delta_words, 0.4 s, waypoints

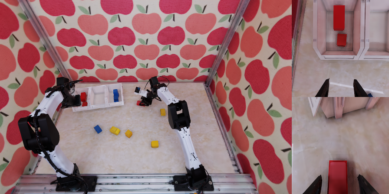R -41 838 657, -64 76 15, 20 -2 98, 58. L -458 740 560, -8 92 39, 99 1 17, 41. Camera 873, -1 77 64, 100 1 0

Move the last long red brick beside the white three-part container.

R left 2 down 15 near 2 tipnear 2 tipright 1 close 4 L right 0 tipaway 0 close 1
